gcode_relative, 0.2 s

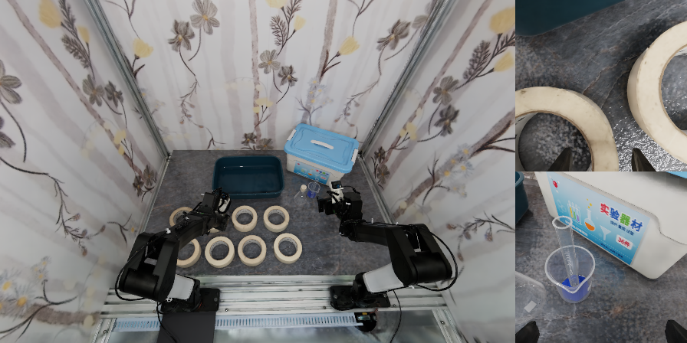R 384 -264 97, 88 12 -46, 17 -98 8, 95. L 304 216 48, 45 -19 -87, -39 -92 0, 45. Camera -125 72 903, 63 -2 -77, -2 -100 0

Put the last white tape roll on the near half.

T2 G91 G1 X1.8 Y16.0 Z44.8 A-0.2 B-0.4 C3.9 S44.8
